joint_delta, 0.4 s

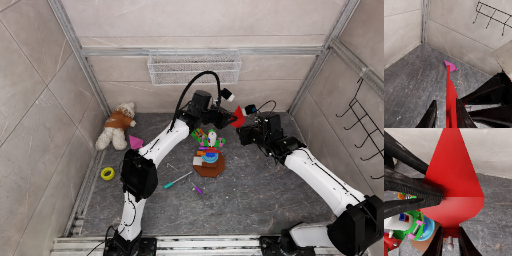R joints 23 79 68 -23 -2 6, 392 -146 265, 76 33 -56, 33 -94 -11, 20. L joints -34 120 114 -20 36 -1, 431 -110 302, 26 -90 -35, -89 -36 27, 24. Camera -122 67 897, 64 -1 -77, -1 -100 0

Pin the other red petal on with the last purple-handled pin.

R500500500500500500484 L501507506502506501499
